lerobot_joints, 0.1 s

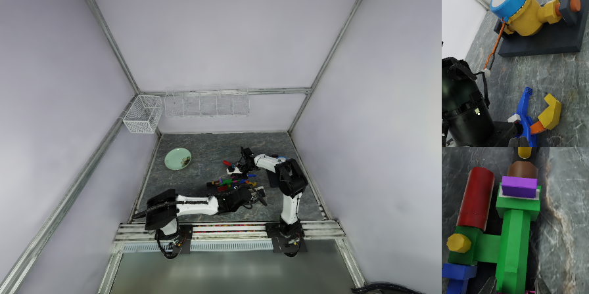R joints 24 114 73 -41 -45 -76, 298 -38 47, -19 69 -70, 97 24 -2, 28. L joints -76 94 55 11 -32 31, 193 -119 160, 67 -61 -43, -70 -31 -65, 0. Camera -108 38 889, 62 0 -78, -2 -100 -1
{"right_j1.pos": 24.3, "right_j2.pos": 113.8, "right_j3.pos": 72.6, "right_j4.pos": -40.6, "right_j5.pos": -44.9, "right_j6.pos": -75.9, "right_grip.pos": 30, "left_j1.pos": -76.2, "left_j2.pos": 93.9, "left_j3.pos": 54.6, "left_j4.pos": 11.2, "left_j5.pos": -31.6, "left_j6.pos": 31.0, "left_grip.pos": 0}

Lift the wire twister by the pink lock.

{"right_j1.pos": 23.3, "right_j2.pos": 111.9, "right_j3.pos": 73.3, "right_j4.pos": -41.8, "right_j5.pos": -45.2, "right_j6.pos": -76.6, "right_grip.pos": 30, "left_j1.pos": -76.2, "left_j2.pos": 93.9, "left_j3.pos": 54.6, "left_j4.pos": 11.2, "left_j5.pos": -31.6, "left_j6.pos": 31.0, "left_grip.pos": 0}
